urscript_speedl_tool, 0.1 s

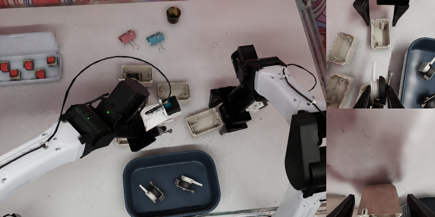R 174 843 313, -34 93 -12, 30 -2 -96, 77. L 2 748 252, 57 79 22, 35 1 -94, 21. Camera 878, 2 93 38, 100 -2 0

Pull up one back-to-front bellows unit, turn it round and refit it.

speedl(in_tool([0.059, 0.013, -0.007, -0.06, -0.11, 0.13]), a=5) # right
rq_move(42) # right
speedl(in_tool([0.000, 0.000, 0.000, 0.00, 0.00, 0.00]), a=5) # left
rq_move(219) # left
